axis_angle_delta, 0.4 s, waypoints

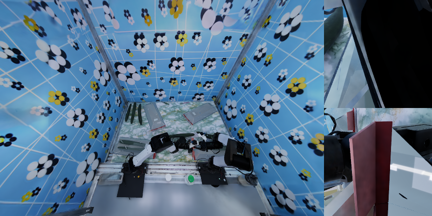R 140 -195 89, 6 90 -43, -2 -43 -90, 1. L 158 -241 25, -4 -99 -17, -100 4 -1, 27. Camera -135 45 915, 65 3 -76, 1 -100 -4

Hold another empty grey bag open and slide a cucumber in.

right position: -0.1 0.1 -0.1; rotation: -0.09 -0.62 0.78 0.8; gripper: 0.0
left position: -0.4 5.2 -1.0; rotation: 0.98 0.01 -0.18 7.5; gripper: 2.6
